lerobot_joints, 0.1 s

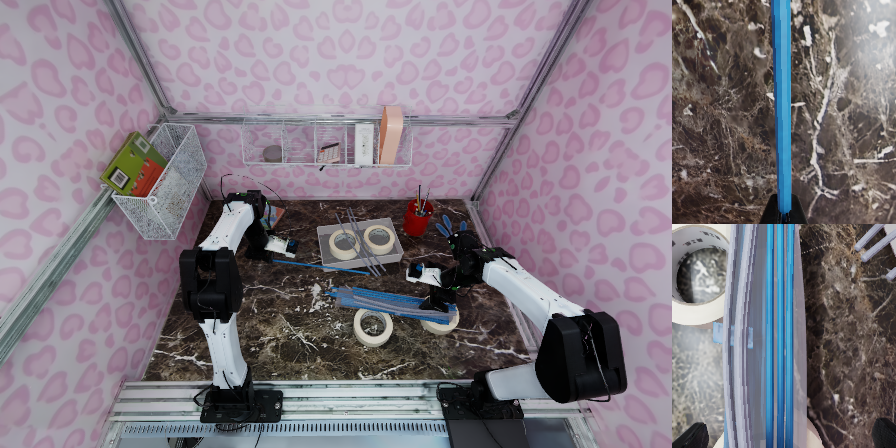R joints 7 83 56 -52 -28 -70, 265 -191 115, 10 49 -87, 98 -18 1, 89. L joints -1 117 102 -78 8 99, 378 272 119, -6 -15 -99, -99 17 3, 4. Camera -104 70 871, 64 -1 -77, -1 -100 0
{"right_j1.pos": 7.3, "right_j2.pos": 82.6, "right_j3.pos": 56.0, "right_j4.pos": -52.2, "right_j5.pos": -28.0, "right_j6.pos": -69.8, "right_grip.pos": 97, "left_j1.pos": -0.7, "left_j2.pos": 116.7, "left_j3.pos": 102.0, "left_j4.pos": -78.1, "left_j5.pos": 8.3, "left_j6.pos": 98.6, "left_grip.pos": 4}

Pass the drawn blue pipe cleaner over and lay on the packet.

{"right_j1.pos": 5.6, "right_j2.pos": 87.9, "right_j3.pos": 62.3, "right_j4.pos": -55.2, "right_j5.pos": -28.6, "right_j6.pos": -72.0, "right_grip.pos": 97, "left_j1.pos": -6.5, "left_j2.pos": 113.9, "left_j3.pos": 98.5, "left_j4.pos": -75.2, "left_j5.pos": 9.0, "left_j6.pos": 91.2, "left_grip.pos": 0}
